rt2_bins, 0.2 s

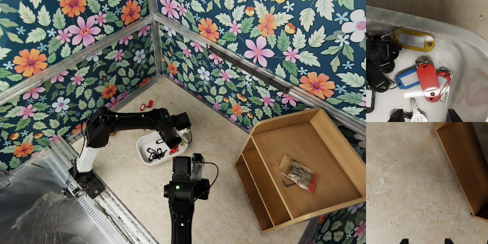R 292 -155 214, 55 -17 -82, 38 -82 43, 33. L 393 113 73, 13 -2 -99, -17 -99 -1, 36. Camera 60 -259 1010, 41 37 -83, 67 -74 0

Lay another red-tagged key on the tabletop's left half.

0 128 128 128 128 128 128 162 130 127 119 127 127 128 155
